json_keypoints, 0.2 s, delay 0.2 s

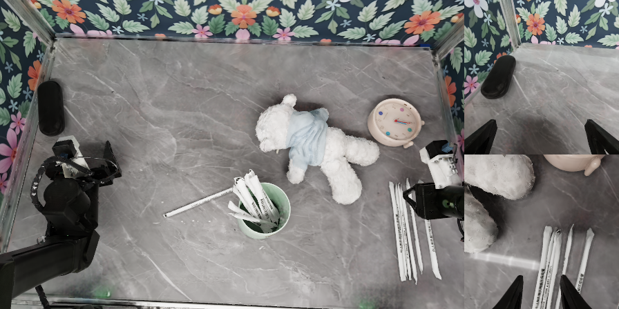R 293 -395 100, 29 12 -95, 14 -99 -8, 40. L 374 354 90, 92 26 -29, 25 -97 -6, 96. Camera 156 0 762, 31 2 -95, 4 -100 -1
{"right": {"points": [257.3, -409.2, 213.8, 288.4, -365.6, 102.4, 297.0, -424.4, 97.7]}, "left": {"points": [263.1, 322.4, 125.0, 388.2, 297.7, 86.4, 358.9, 409.3, 93.2]}}

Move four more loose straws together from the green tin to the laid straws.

{"right": {"points": [210.6, -375.1, 264.4, 237.5, -280.1, 181.2, 292.2, -356.5, 166.1]}, "left": {"points": [263.2, 322.4, 125.1, 388.3, 297.8, 86.6, 359.0, 409.4, 93.5]}}
